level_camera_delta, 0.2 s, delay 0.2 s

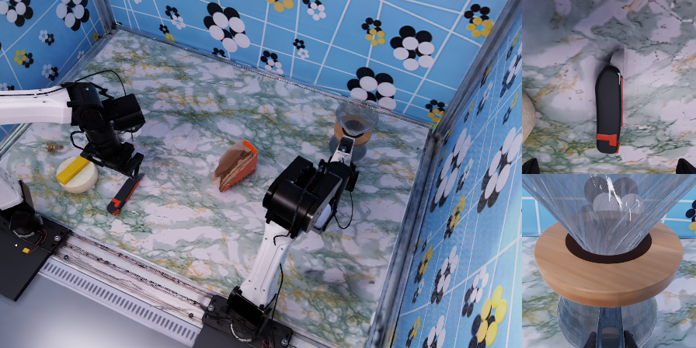R 224 946 650, 37 24 90, 92 -1 -38, 14. L -358 902 583, -1 100 -1, 91 1 -41, 92. Camera 1011, 0 85 53, 100 0 0

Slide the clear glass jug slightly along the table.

R492499496499499501493 L500500500500500500501
